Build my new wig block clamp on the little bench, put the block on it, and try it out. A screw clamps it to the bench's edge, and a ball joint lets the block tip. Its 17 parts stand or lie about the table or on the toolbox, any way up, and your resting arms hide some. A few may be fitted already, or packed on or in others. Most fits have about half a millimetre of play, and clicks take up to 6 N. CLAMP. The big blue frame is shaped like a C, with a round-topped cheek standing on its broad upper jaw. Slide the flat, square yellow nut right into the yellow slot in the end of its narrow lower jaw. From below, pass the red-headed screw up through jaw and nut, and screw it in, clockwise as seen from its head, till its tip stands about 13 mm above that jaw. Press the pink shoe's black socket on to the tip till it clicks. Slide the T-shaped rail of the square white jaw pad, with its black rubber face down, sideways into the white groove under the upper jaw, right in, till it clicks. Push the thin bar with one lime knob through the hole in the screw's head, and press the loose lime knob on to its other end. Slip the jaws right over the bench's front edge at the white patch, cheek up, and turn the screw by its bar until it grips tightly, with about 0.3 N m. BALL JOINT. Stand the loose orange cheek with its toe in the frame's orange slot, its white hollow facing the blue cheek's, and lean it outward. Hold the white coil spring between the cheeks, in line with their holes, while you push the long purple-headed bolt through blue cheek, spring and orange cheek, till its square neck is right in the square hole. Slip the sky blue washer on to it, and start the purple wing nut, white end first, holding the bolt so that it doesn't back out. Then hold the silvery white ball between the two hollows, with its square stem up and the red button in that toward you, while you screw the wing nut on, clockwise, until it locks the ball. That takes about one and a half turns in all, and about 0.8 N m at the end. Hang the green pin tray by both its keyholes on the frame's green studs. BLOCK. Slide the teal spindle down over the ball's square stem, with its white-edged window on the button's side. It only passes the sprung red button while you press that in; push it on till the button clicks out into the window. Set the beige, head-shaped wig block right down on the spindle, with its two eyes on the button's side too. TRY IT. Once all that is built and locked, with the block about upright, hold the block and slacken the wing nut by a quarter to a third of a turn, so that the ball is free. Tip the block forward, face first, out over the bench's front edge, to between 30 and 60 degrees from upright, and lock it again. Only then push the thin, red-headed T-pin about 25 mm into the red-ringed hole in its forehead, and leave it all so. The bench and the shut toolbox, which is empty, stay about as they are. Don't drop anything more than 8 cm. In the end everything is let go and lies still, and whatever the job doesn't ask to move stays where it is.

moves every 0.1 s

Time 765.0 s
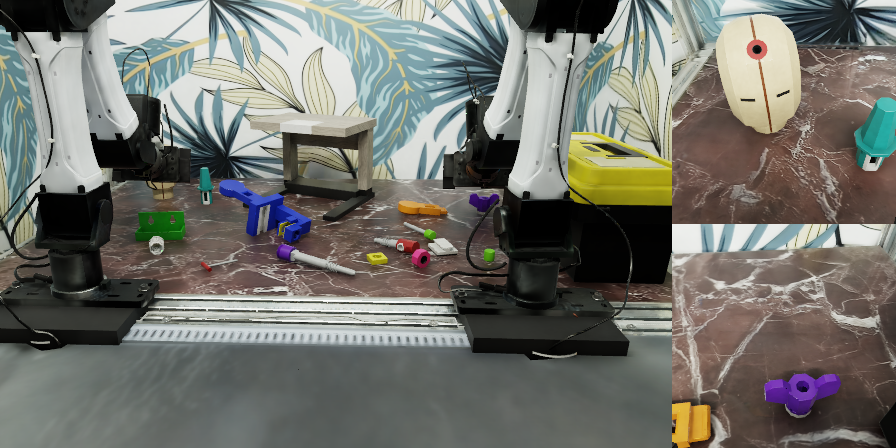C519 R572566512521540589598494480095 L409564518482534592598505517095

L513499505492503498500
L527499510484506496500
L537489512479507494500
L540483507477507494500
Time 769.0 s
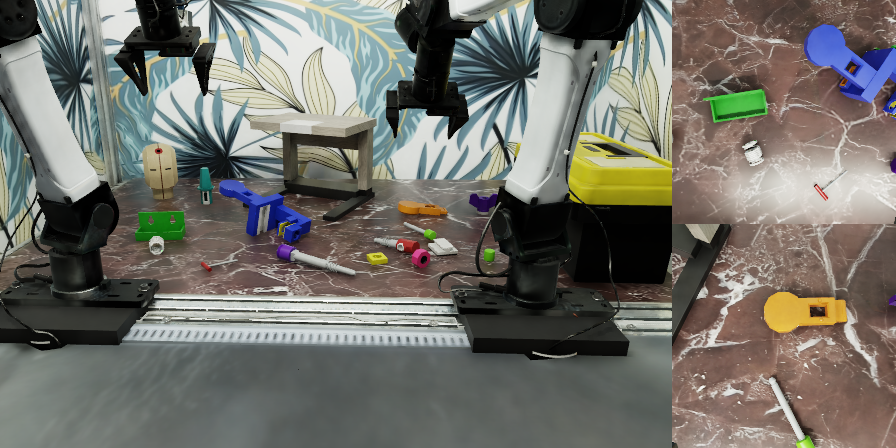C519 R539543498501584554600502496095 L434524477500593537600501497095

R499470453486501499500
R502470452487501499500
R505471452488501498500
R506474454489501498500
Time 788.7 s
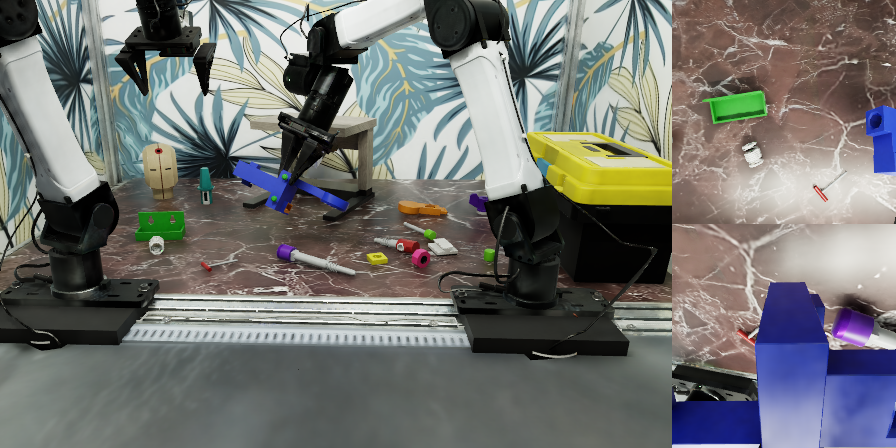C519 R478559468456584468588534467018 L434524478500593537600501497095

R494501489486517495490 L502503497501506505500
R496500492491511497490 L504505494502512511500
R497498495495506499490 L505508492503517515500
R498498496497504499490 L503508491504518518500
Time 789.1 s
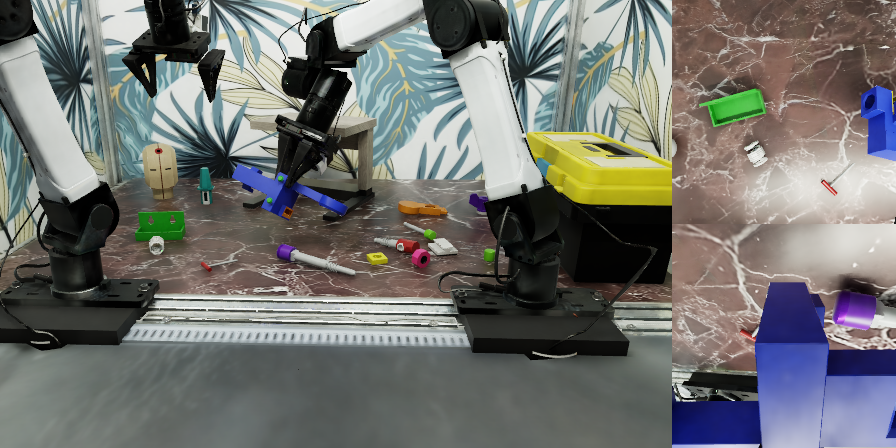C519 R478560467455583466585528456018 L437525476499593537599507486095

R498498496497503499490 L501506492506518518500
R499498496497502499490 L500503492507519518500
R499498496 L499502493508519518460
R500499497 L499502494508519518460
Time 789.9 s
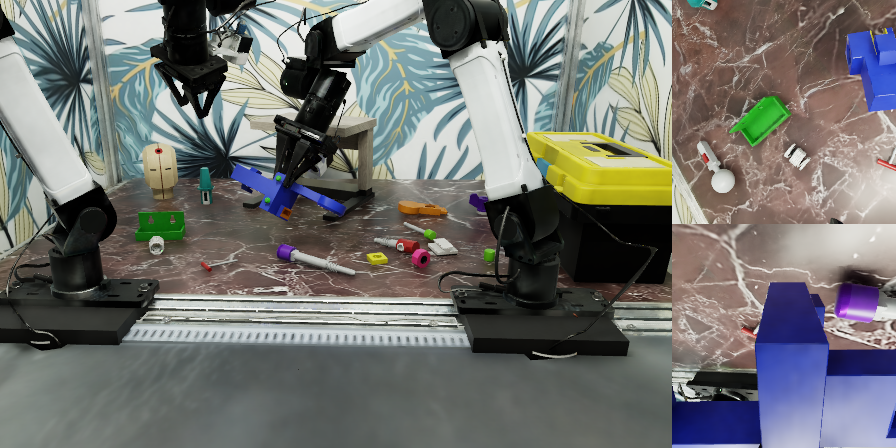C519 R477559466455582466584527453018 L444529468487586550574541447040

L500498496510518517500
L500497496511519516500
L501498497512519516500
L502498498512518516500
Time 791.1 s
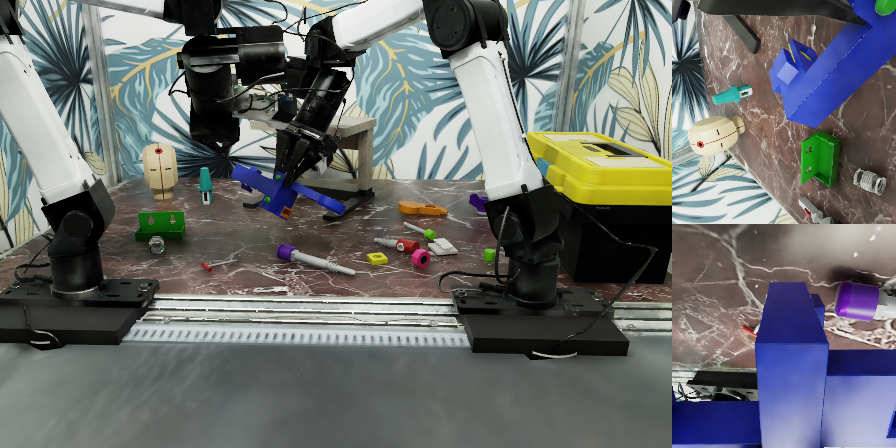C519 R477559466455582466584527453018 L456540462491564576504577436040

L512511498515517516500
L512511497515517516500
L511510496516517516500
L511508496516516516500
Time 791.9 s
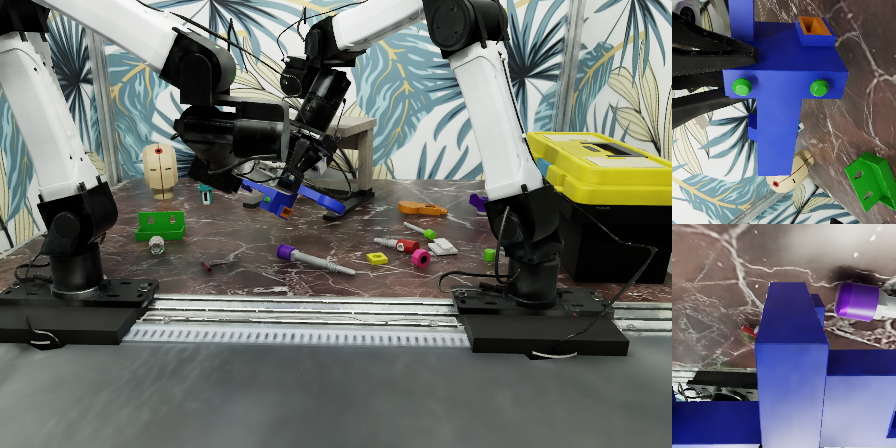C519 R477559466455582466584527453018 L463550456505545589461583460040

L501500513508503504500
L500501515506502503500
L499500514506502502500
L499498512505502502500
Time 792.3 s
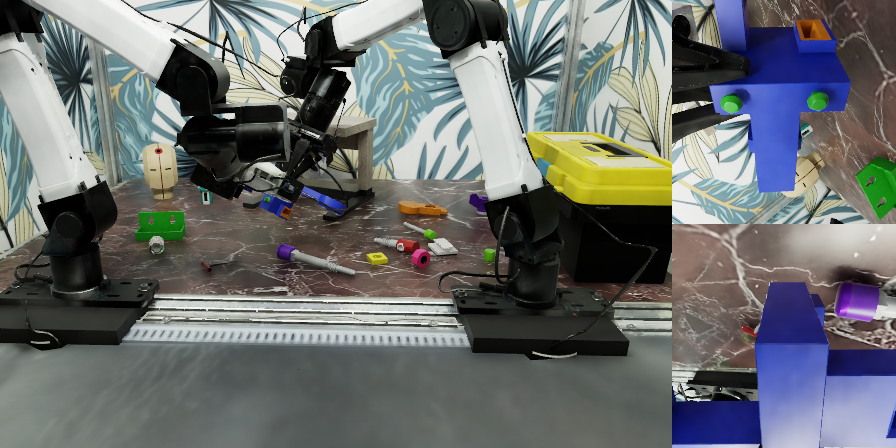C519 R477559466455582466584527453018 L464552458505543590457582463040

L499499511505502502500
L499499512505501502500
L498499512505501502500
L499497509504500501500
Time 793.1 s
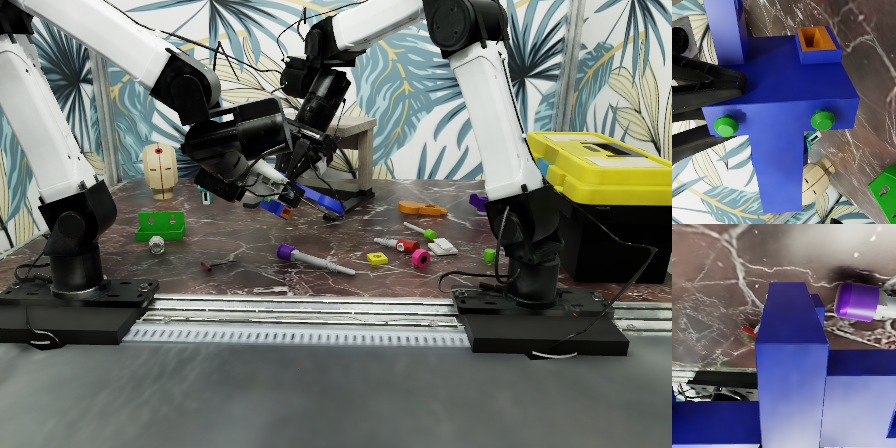C519 R477559466455582466584527453018 L465553462507542590454582466040

L495496504503498500500
L495496503503499500500
L497497502
L498498501
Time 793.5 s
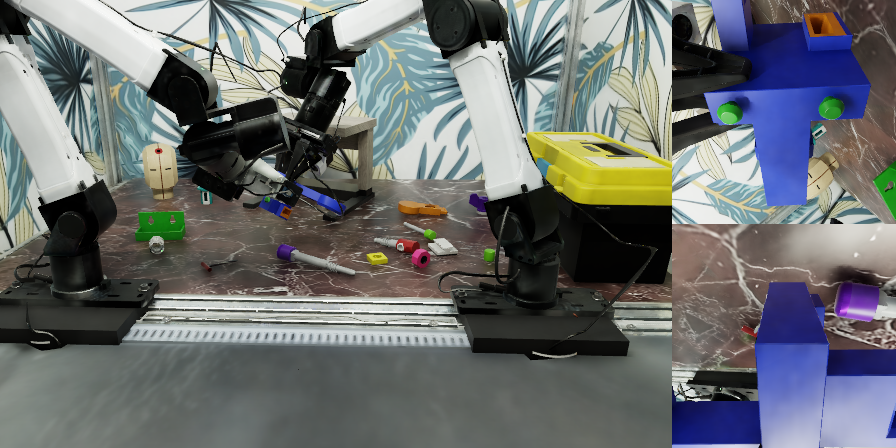C519 R477559466455582466584527453018 L464552462507539592454583468040

hold
hold
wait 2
L504505510499500497500
L507509518499500495500
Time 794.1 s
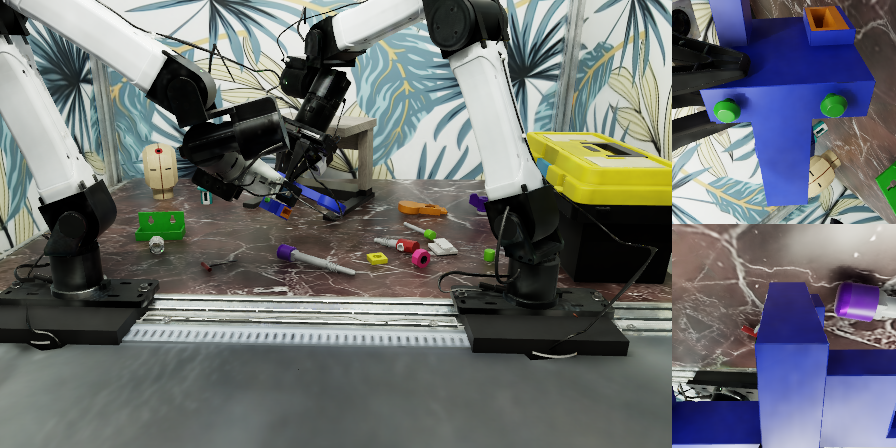C519 R477559466455582466584527453018 L463552463506539592454583468040

L510510522499501494500
L517508518498503493500
L520504510498505493500
L517503508498505495500
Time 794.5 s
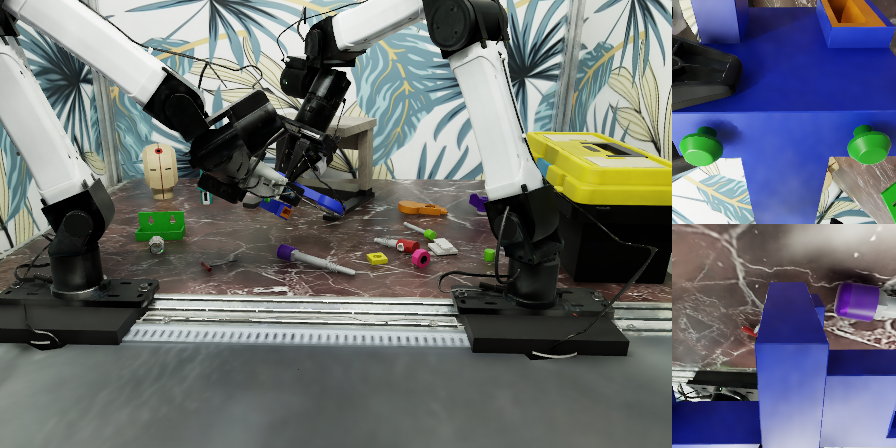C519 R477559466455582466584527453018 L463555471504537593458585468040

L512505507498505498500
L509506505498504499500
L508506504498504500500
L509506504497504499500
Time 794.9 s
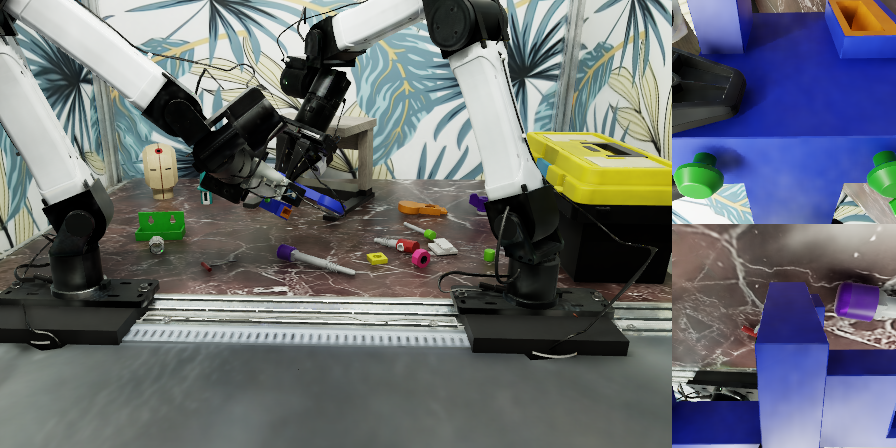C519 R477559466455582466584527453018 L463556473505537593457585469040

L507507505497503500500
L506509505497503500500
L506510504497503501500
L507509502497503500500
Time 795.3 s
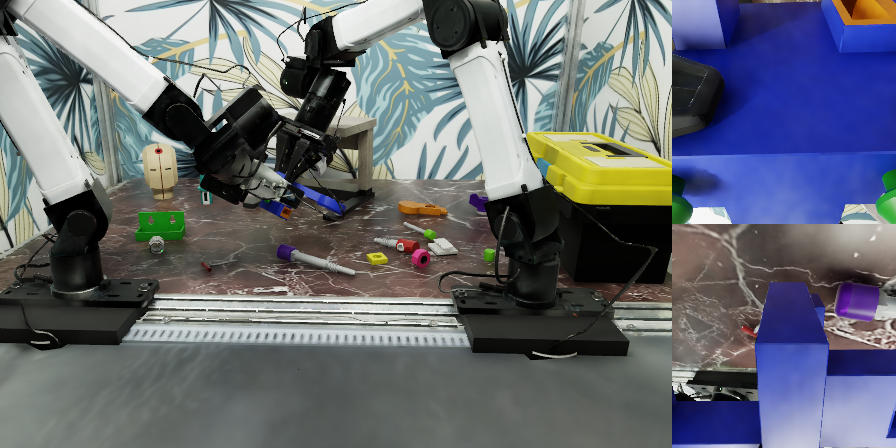C519 R477559466455582466584527453018 L462557475504537593456584469040

L509507501497504500500
L509505499497504499500
L508505499497503499500
L507506498497503498500
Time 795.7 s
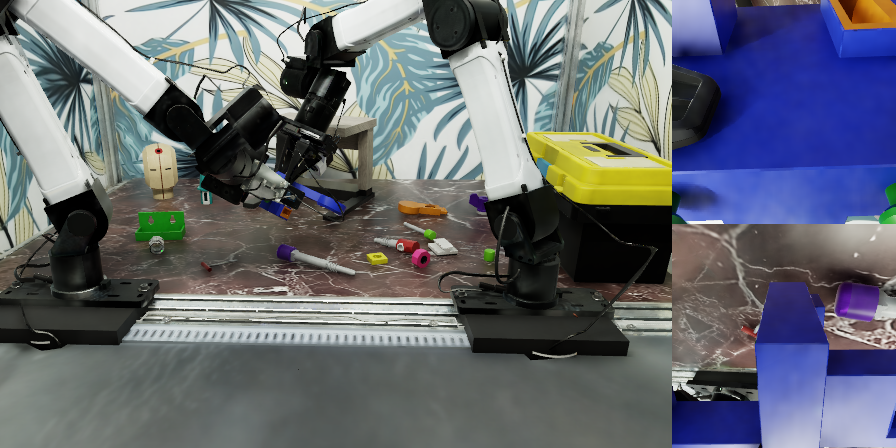C519 R477559466455582466584527453018 L463557475504537593455583469040

L507506498497503498500
L507504499498502498500
L505503499
L503502499
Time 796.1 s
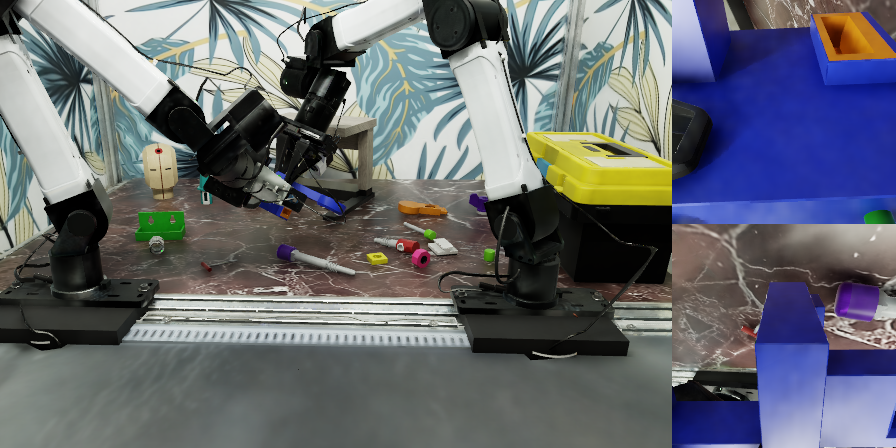C519 R477559466455582466584527453018 L464559475506539592454583468040

hold
hold
hold
L500499500500500499460
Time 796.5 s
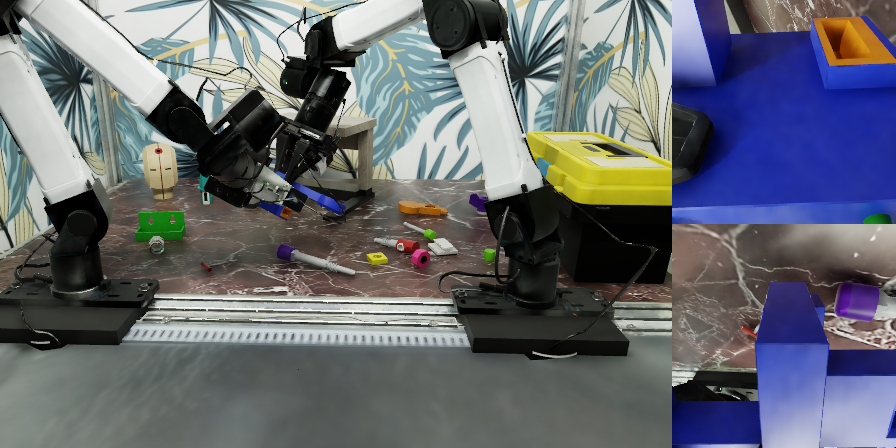C519 R477559466455582465584527453018 L464559475506539592455583468033

L500499500500500499460
L499499500500500500475
L500499500500500500475
L500499500500500500475
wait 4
R500500500500500500514
R500500500500500500514
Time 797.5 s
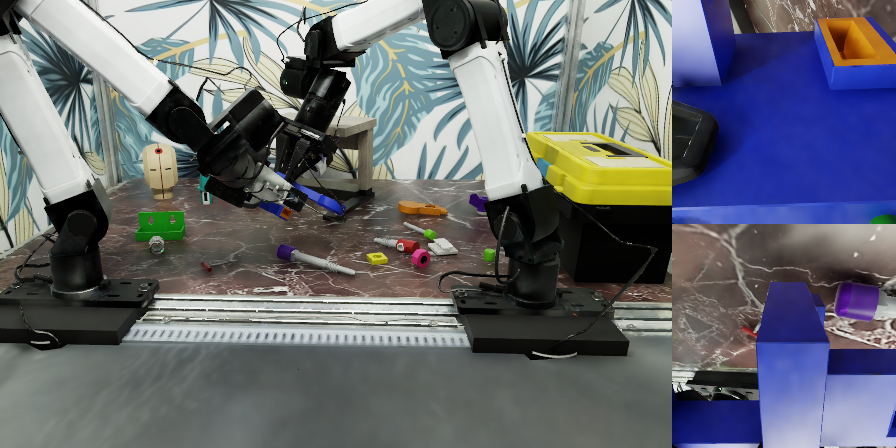C519 R477559466455582465584527453019 L464559475506539592455583468026

R500500500501500500512
R502502500 L500496502
R503503499 L500495502502499498490
R503503499 L501494502502499498490
R509497500499501497500 L501495502502499498490
R515492501498501496500 L501495502502499498490
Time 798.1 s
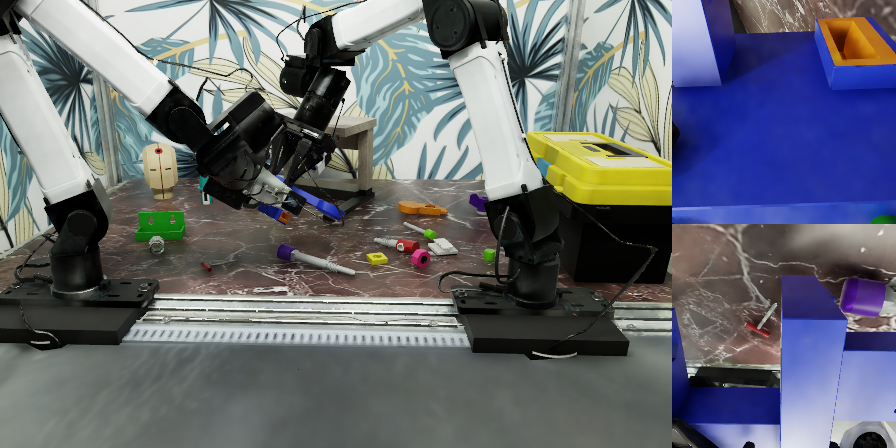C519 R476558466454581465584528453031 L464560474507541591453582466026

R519479509500501498500 L501495502502499498490
R521466516502500500500 L500496501
R518471516 L499496501
R515483508 L499497501
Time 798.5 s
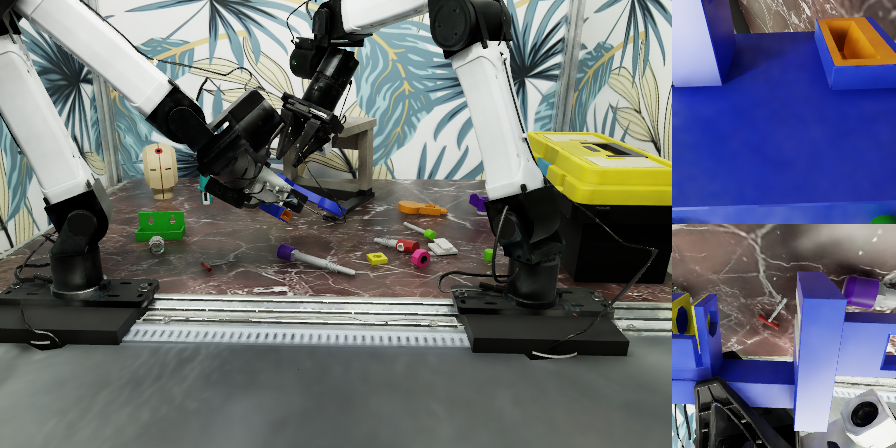C519 R480551471452582467583530454031 L465559475507540591454583467026

R511496498498500497500 L499497501
R508498496498500497500
R506497498
R505497499
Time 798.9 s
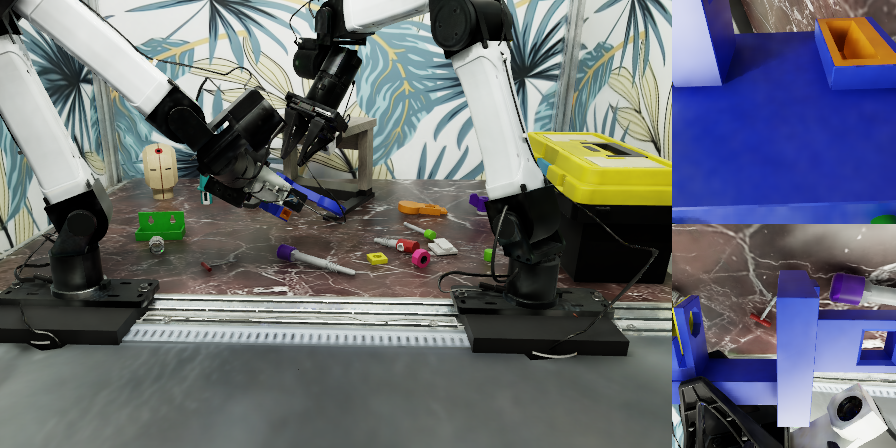C519 R481551470454582465584528453031 L464559475506539592455583467026

R504497501
R503497502
R502498502
hold
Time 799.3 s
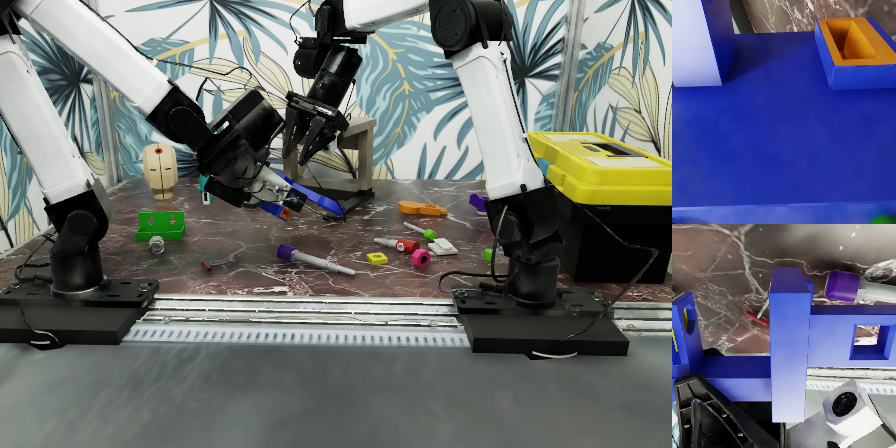C519 R482550470455582465584527453031 L464559475506539592455583468026

hold
hold
R515497498506498499520
R529495496512495497520
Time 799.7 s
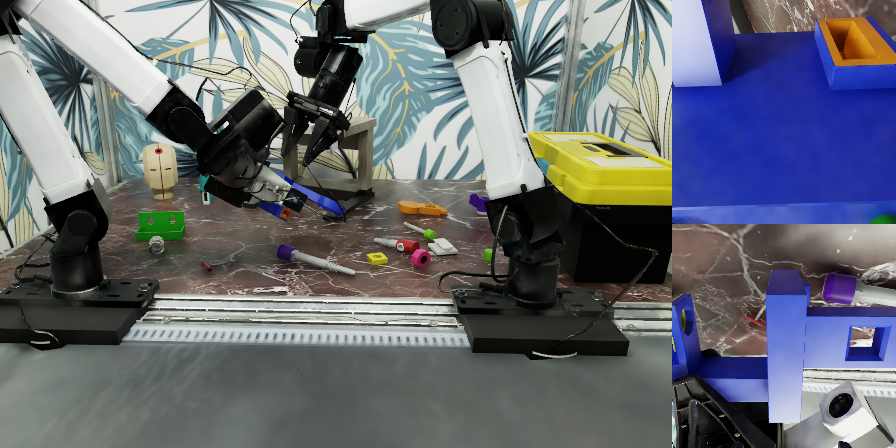C519 R484550469456583467585527455045 L464559475506539592455583468026

R536494495515494496510
R540495494517493496500
R542501493516492495500
R544506492515492494500
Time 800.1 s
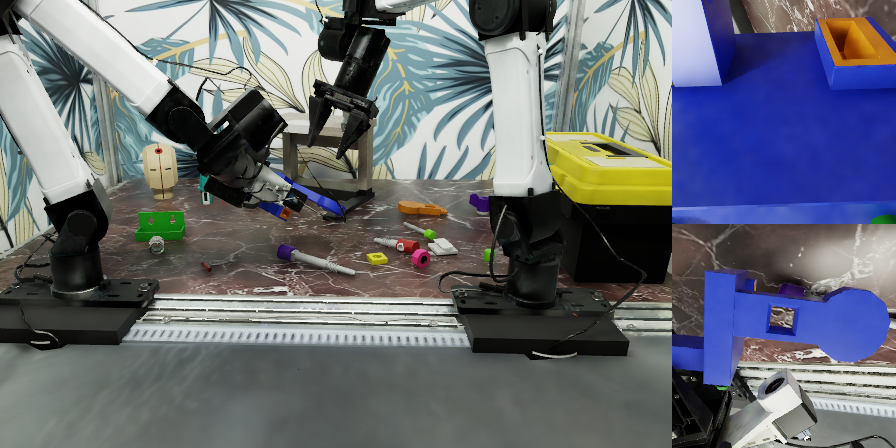C519 R497546466460589477589531465050 L464559475506539592455583468026

R543508493516491493500
R543508492516491493500
R541509492515491493500
R541512492516490492500
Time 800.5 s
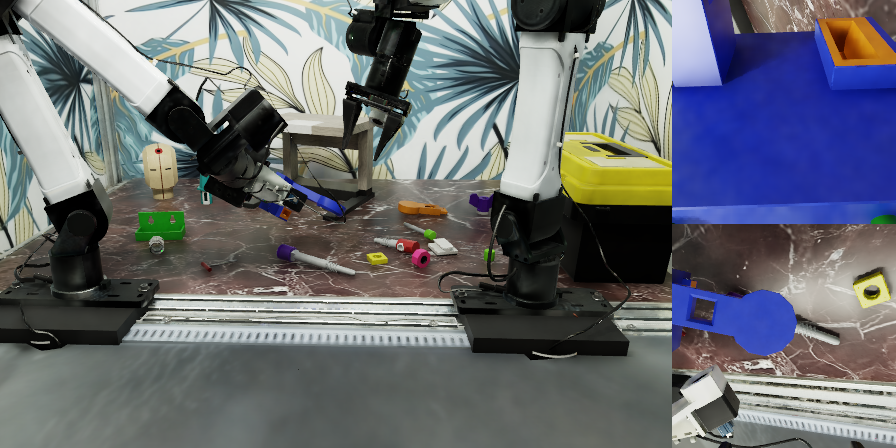C519 R511546461467594488593529478050 L464559475506539592455583468026

R541515492516490491500
R537516493515491492500
R533521495517490490500
R529526497520488489500
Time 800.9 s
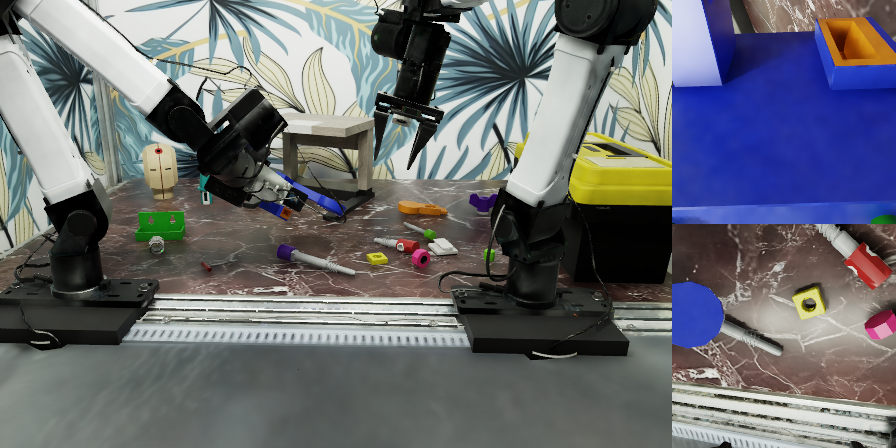C519 R522548457474596498596526489050 L464558475506539592455583468026

R516535500521487488500
R502539505523488488500
R489541509524489489500
R484541512526491491500
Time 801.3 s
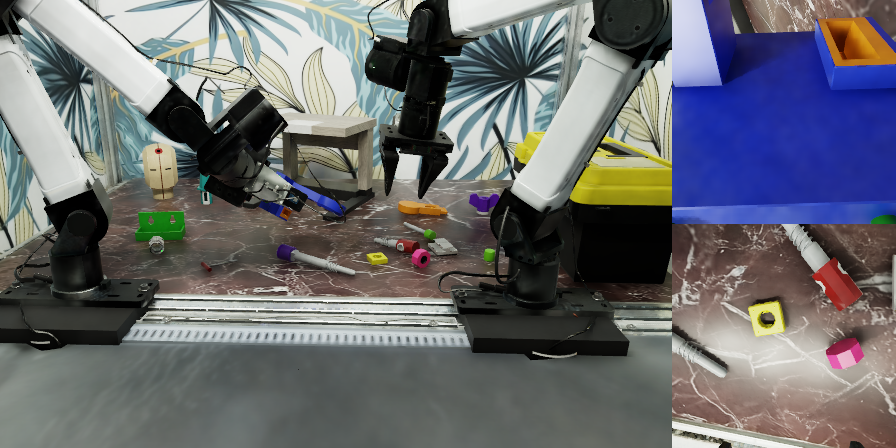C519 R526562452487598514599511512050 L464559475506539592455583468026

R483536512528493495500
R483532511529495498500
R484529507528496501500
R485529502527496502500
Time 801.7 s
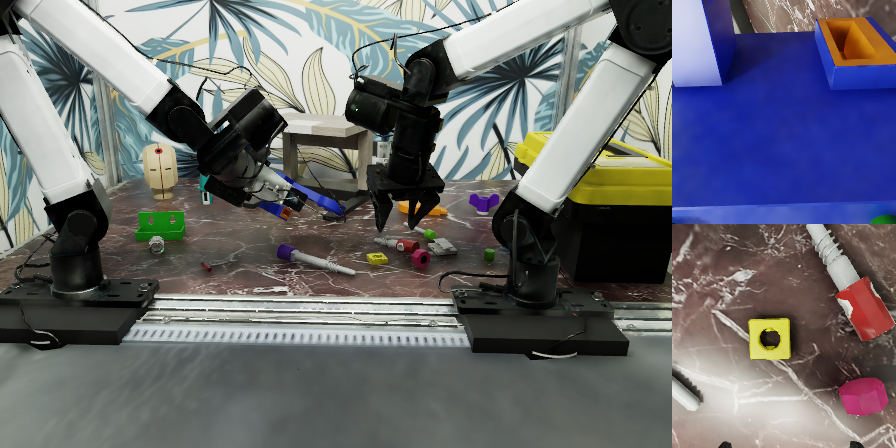C519 R523574450490593534596500528050 L464559475506539592455583468026

R488518505520500504500 L488499510496495498490
R491507509514503505500 L477497520492489496490
R492497514509506506500 L477498519492489496490
R495499511506505505500 L477498518491489494490
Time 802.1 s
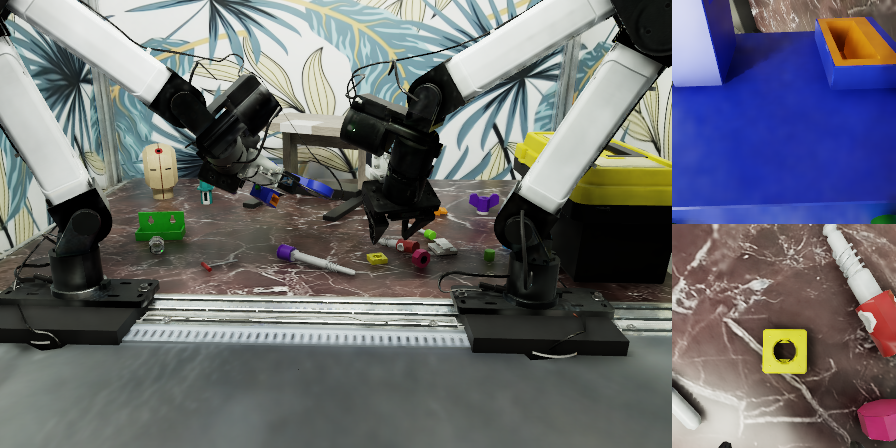C519 R521577450487589544595498531050 L457555481496542591463584460026

R498501507504504503500 L475501516490490493490
R499502505504504502500 L478503514490492494490
R500503504503503501500 L474499514490490492490
R501503502 L474498513490489491490
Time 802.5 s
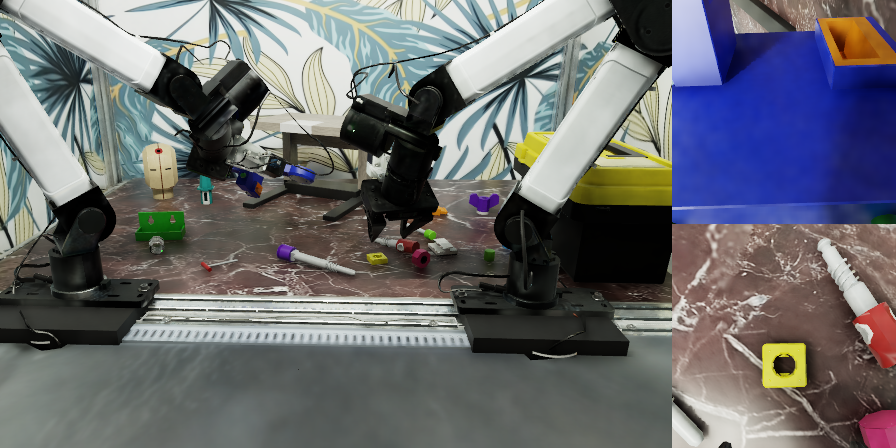C519 R520576452487587548596500527050 L448553488486548586474582450026

R501502501 L479499510491491491490
L474498509492490490490
L472499507491489489490
R501502499 L476500505492491490490
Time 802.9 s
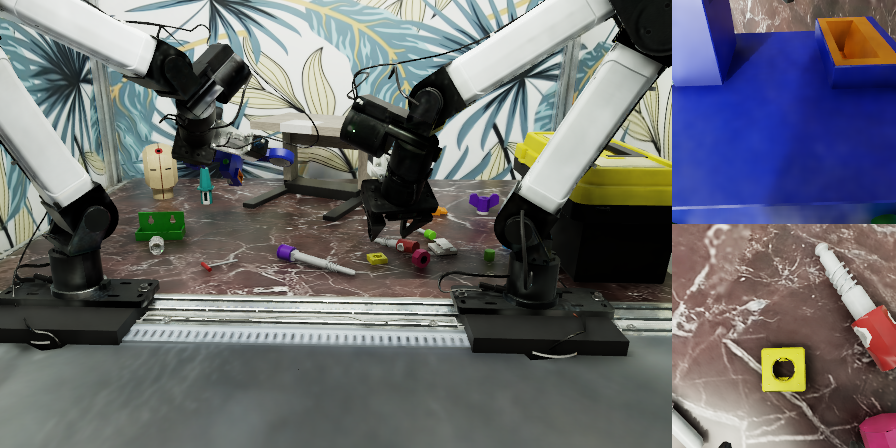C519 R520576452487586549596500527050 L437550492477554581490581442026

R501502499 L474497504493490489490
R501502499 L473496502493489488490
L478498500493492489490
L475495500494490488490
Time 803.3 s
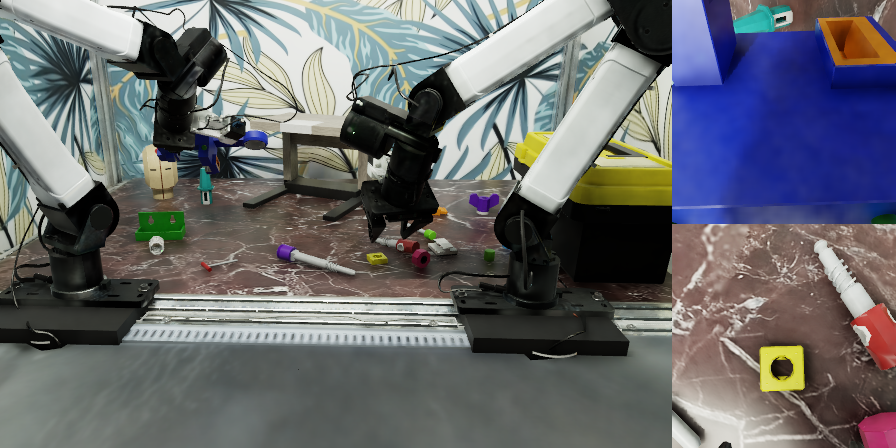C519 R521577452487587548596499527050 L427547494470559575504580440026

L473496498494489487490
L478497498494491488490
L490499496496491484490
L504502494497493480490
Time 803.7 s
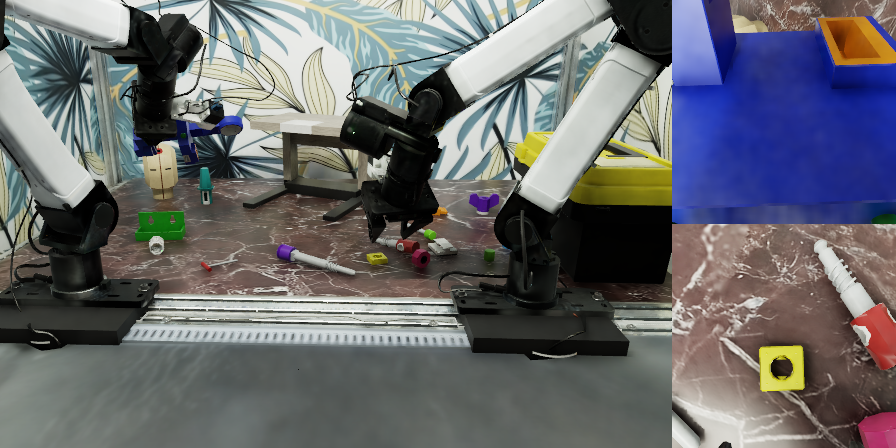C519 R521577452487587548596499527050 L416544494465564569520577439026

L511503493497492476490
L511501492497490475490
L510500492497488474490
L510501491497487474490
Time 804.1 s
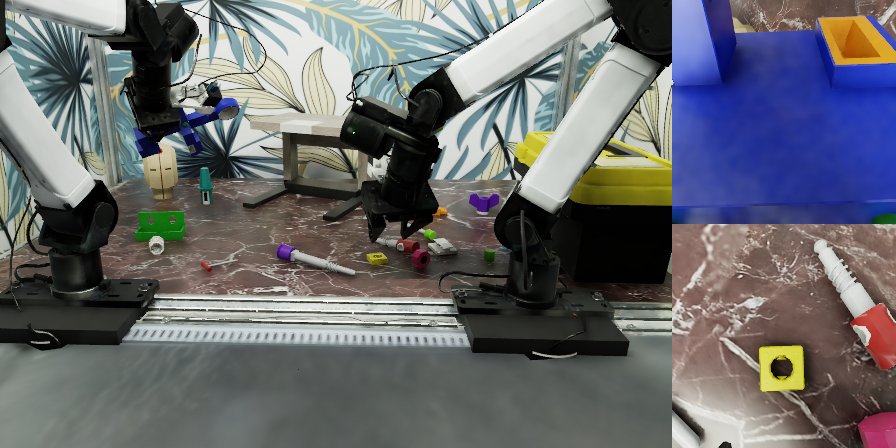C519 R521577452487587548596499527050 L418542492472571565544569443026

L510502489496486474490
L510503488495486474490
L510502488495485474490
L510502488494485474490
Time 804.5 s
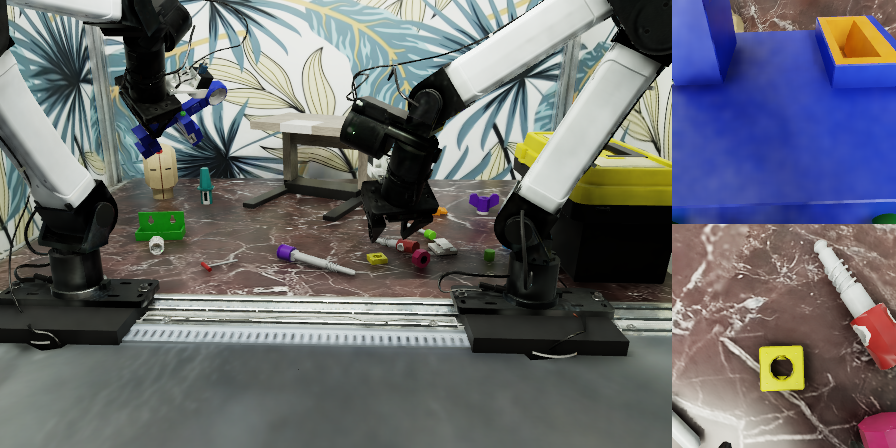C519 R521577452487587548596499527050 L418541489478577560566557451026

L511501487494485475490
L512501487494484475490
L512501486493484476490
L512502486492484476490
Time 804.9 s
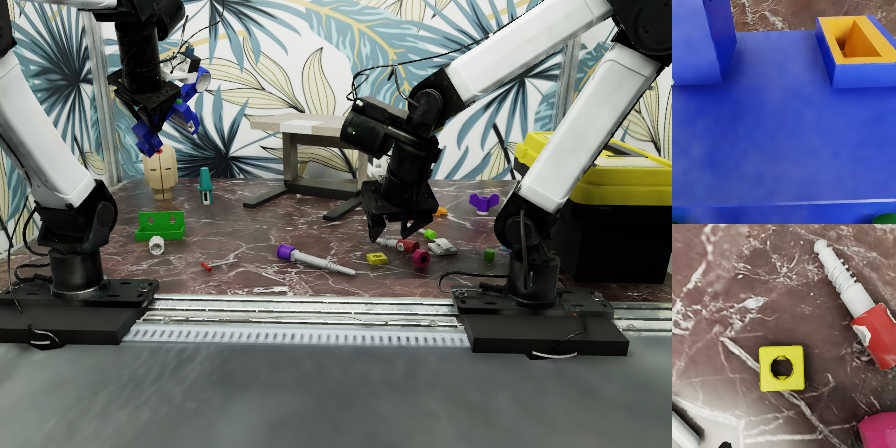C519 R521577452487587548596499527050 L419538486484582555584540464026

L511501485492484476490
L512502484491484476490
L511504488492489482490
L511503489493490483490
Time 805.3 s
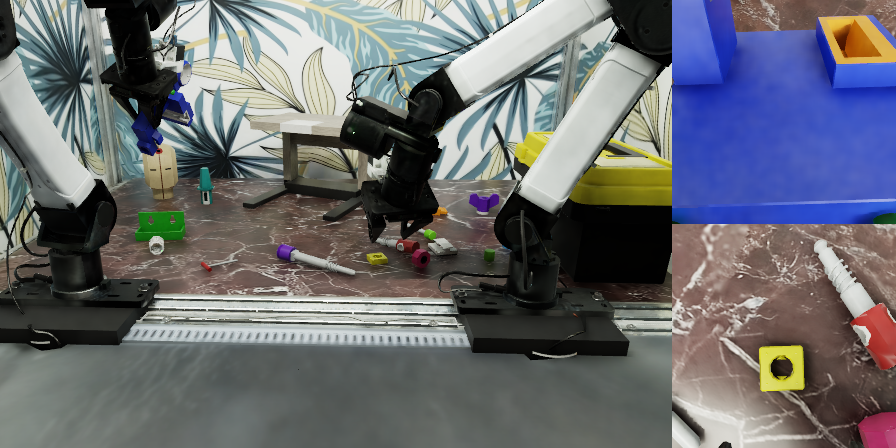C519 R521577452487587548596499527050 L420537482490586550595524478026

L511503490493490485490
L510502490493490485490
L510500491494490485490
L510501491493490485490
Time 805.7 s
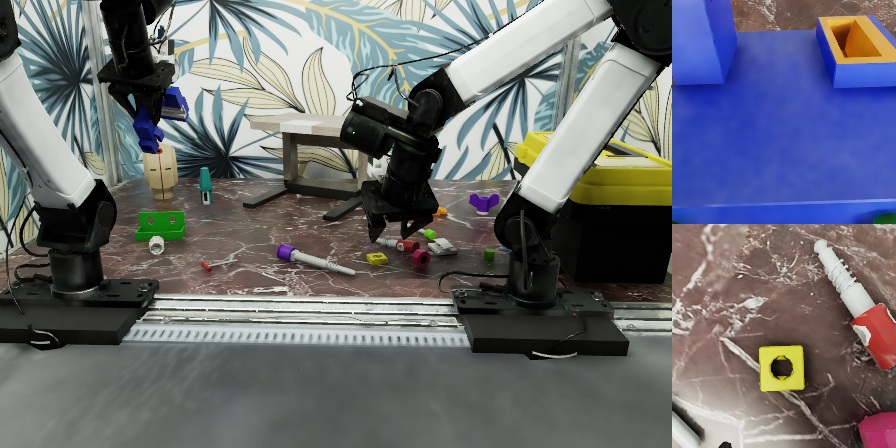C519 R521577452487587548596499527050 L421535480494588547599513489026

L510501491493490485490
L510503493494493488490
L509505495494497491490
L509506496495500493490
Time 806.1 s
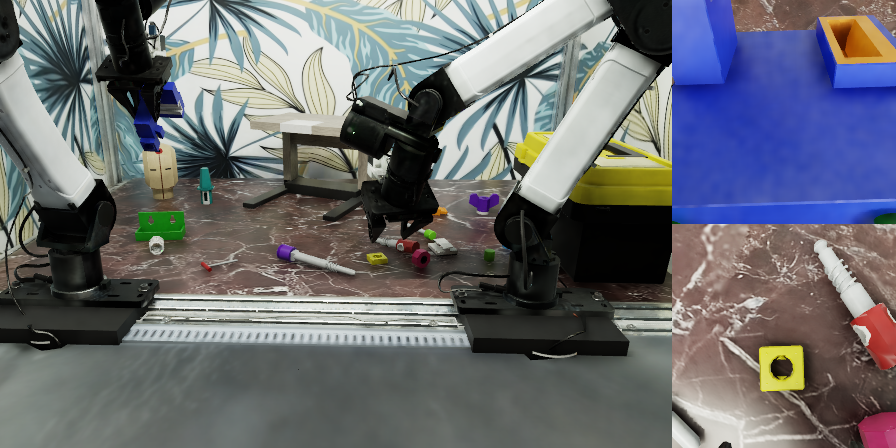C519 R521577452487587548596499527050 L421534478497590544600505498026

L508506498495501495490
L508505499496502496490
L508505499496502496490
L507505499497502497490
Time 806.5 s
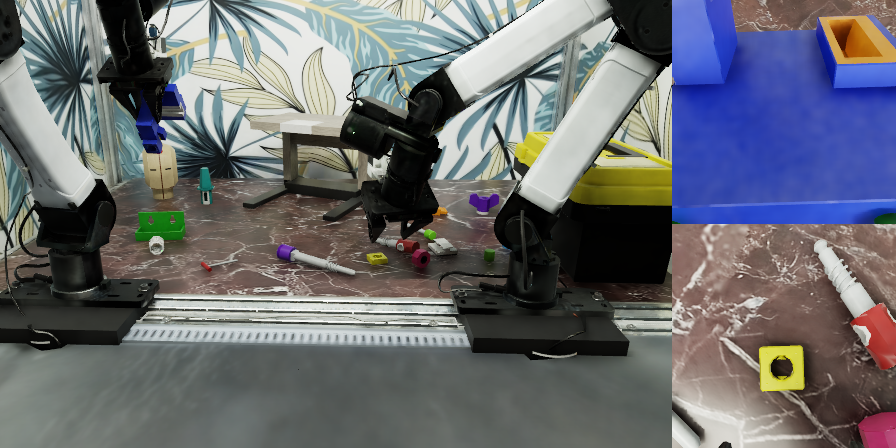C519 R521577452487587548596499527050 L422535478499591542600502498026

L504503499498502498490
L502502499
hold
hold
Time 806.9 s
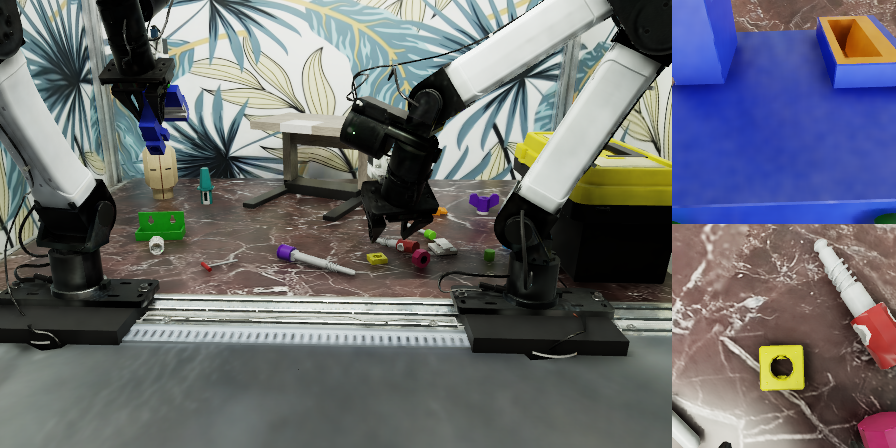C519 R521577452487587548596499527050 L423535478501591541600500497026

hold
hold
R494507507500499502500
R489513513500499504500
R484516517501498506500
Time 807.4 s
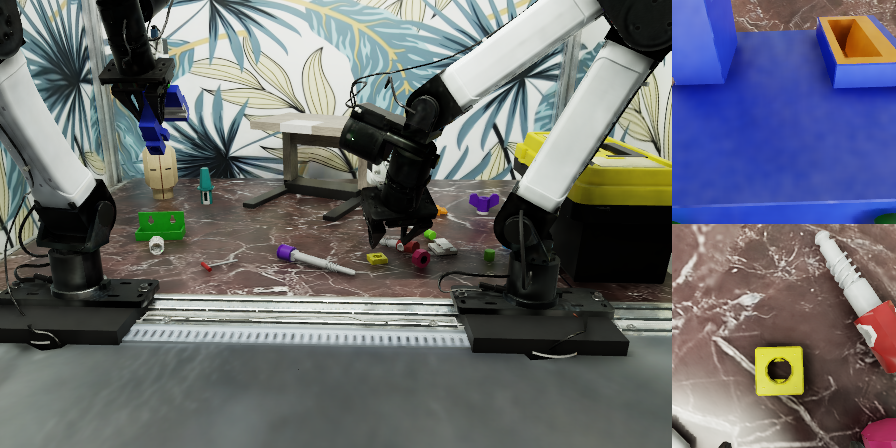C519 R521581453488588547596498527050 L423535478501591541600500497026

R483509515502498507500
R484505514503498507500
R487504512503498505500
R492507511502499503500
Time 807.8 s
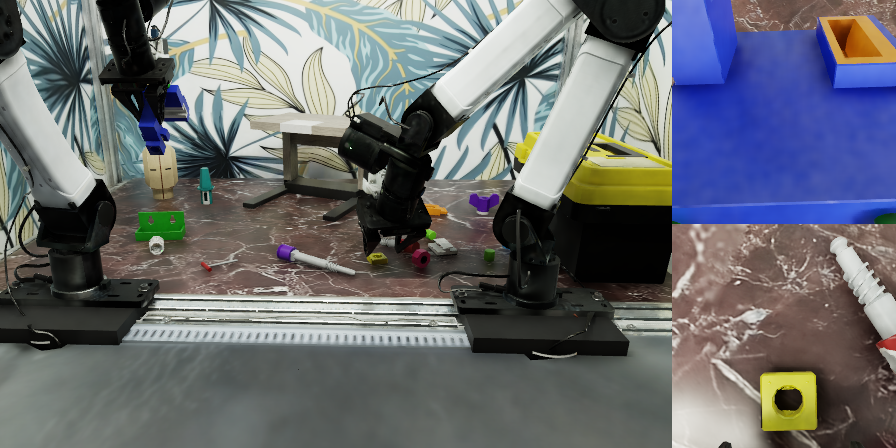C519 R519584455486587547596501528050 L423535478501591541600500496026

R493504508502499503500
R494503508502499503500
R495502507502499502500
R496504507
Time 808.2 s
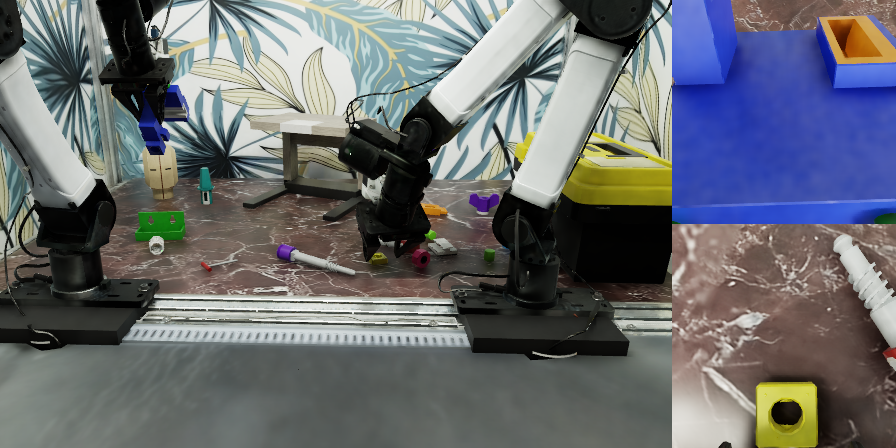C519 R519587457486588546596500528050 L423535478501591541600500496026

R497503506
R497503506501500501500
R496502506
R496501506
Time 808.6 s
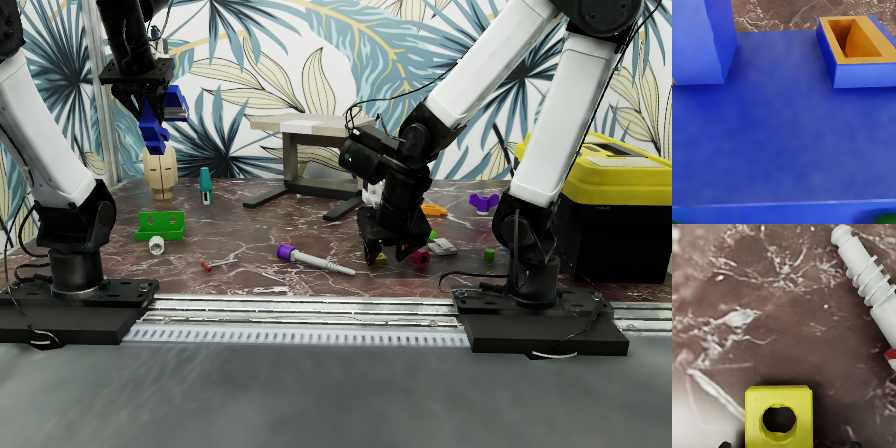C519 R520589457488588546596499528050 L423535478501591541600500496026

R495499505
R495497505502500503500
R495498504
R496498504
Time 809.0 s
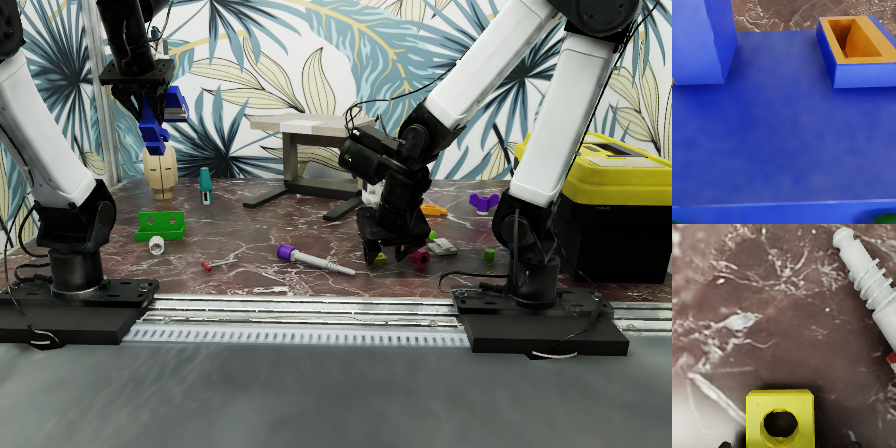C519 R519589457487588546596499528050 L423536478501591541600500496026

R496498504
R497498503
R498499502
hold
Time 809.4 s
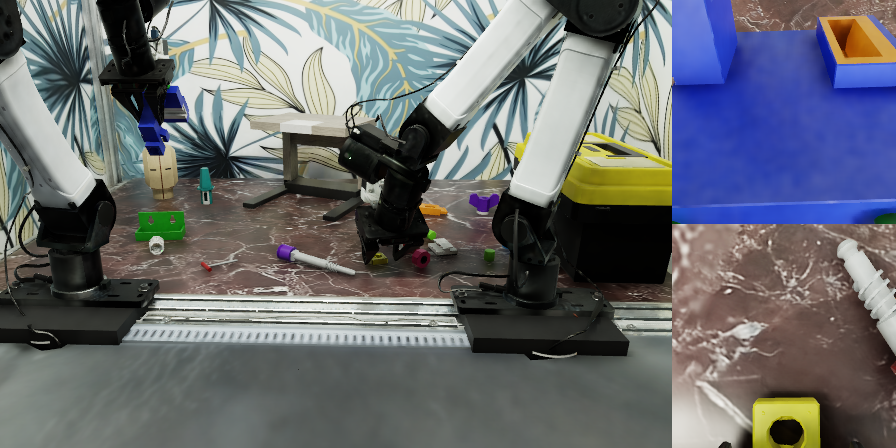C519 R518589458486587547596500529050 L423536478501591541600500497026

hold
hold
R500500500500500499460
R500500500499500499460
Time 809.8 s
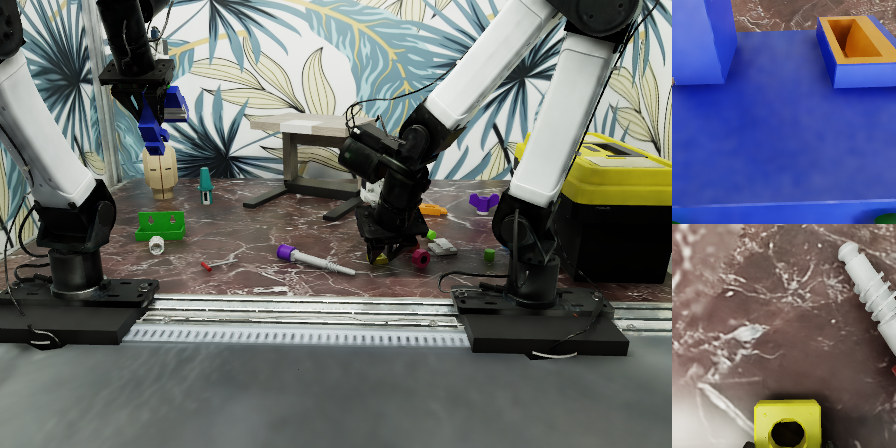C519 R518589458485587547596501529029 L423536478501591541600500497026

R500500500499500499470
R500500500500500499474
R500500500500500499474
R500500500500500499474
hold
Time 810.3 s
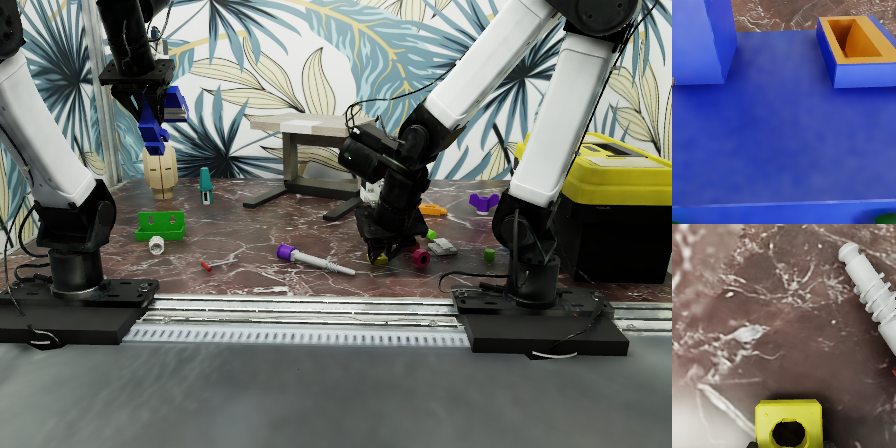C519 R518589458486587547596500528028 L423536478501591541600500497026

hold
hold
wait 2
R505493497498499498490
R508486495497499496490
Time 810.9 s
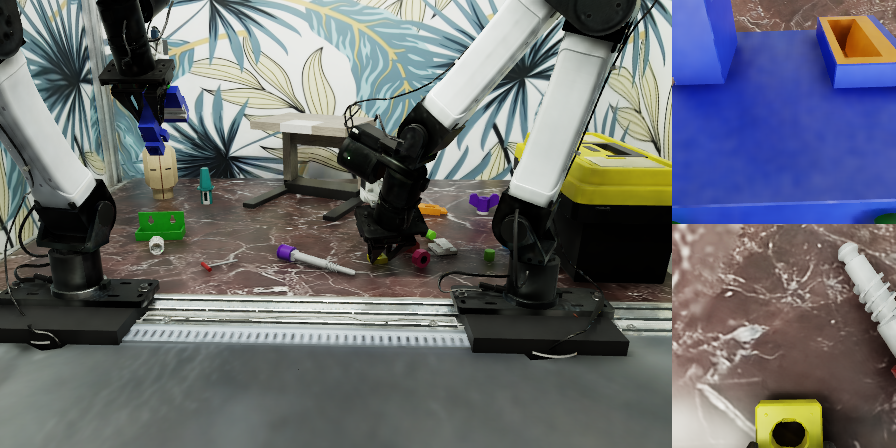C519 R519588458487588546596499529028 L423536478501591541600500497026

R504474498499495499490
R496462505502492503490
R489455514507487506490
R487454519510483506490
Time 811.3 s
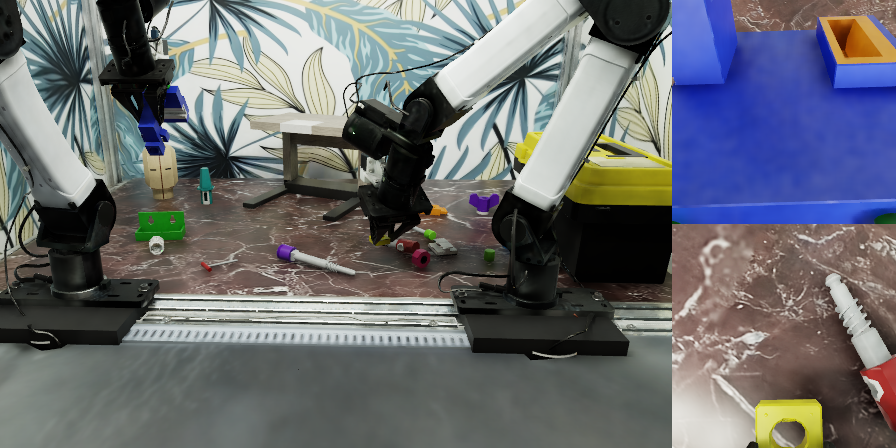C519 R519579460483587547594499535028 L423536478501591541600500497026

R489457520513479504490
R490458520515477503490
R490456519517476503490
R490453519518475503490
